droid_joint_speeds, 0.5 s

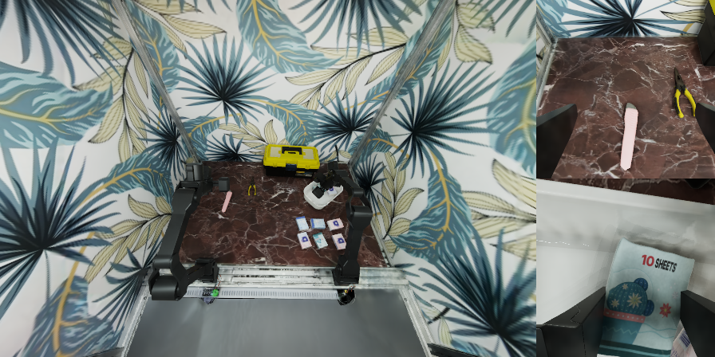R joints -2 127 98 -43 -11 -47, 494 -293 31, 30 17 -94, 71 -70 10, 46. L joints 0 70 74 -44 1 0, 354 302 285, 76 -2 -64, -1 -100 2, 86. Camera -95 40 891, 61 0 -79, 2 -100 1

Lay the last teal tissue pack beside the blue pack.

[0.00, -0.04, 0.12, -0.16, 0.00, 0.00, 0.51, 0.00, 0.00, 0.00, 0.00, 0.00, 0.00, 0.00]
